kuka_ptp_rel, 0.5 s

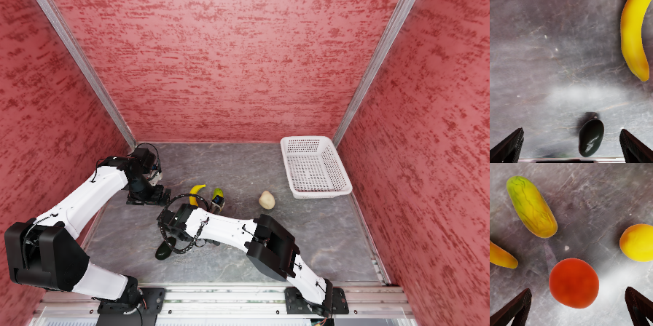R joints 69 127 107 -74 29 99, 230 54 88, 44 -22 -87, -49 -87 -2, 90. L joints -6 91 76 -71 0 -4, 293 273 140, 7 0 -100, -4 -100 0, 90. Camera -51 -62 800, 63 0 -77, 0 -100 1

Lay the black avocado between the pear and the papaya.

R: PTP_REL {A1 -4.25, A2 -29.06, A3 -33.57, A4 11.61, A5 -9.59, A6 -33.95}
R: GRIP(90.8)
L: PTP_REL {A1 -8.34, A2 -33.44, A3 -29.74, A4 3.62, A5 1.27, A6 6.04}
L: GRIP(90.8)
